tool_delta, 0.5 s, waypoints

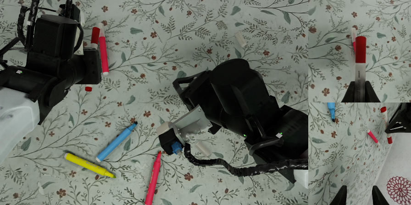R 60 611 188, -52 70 48, -49 -71 50, 35. L -134 666 275, 21 82 53, 98 -21 -7, 15. Camera 750, 0 97 26, 100 0 0

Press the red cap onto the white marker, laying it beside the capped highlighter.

R469493494514489510501 L515464551529500493485
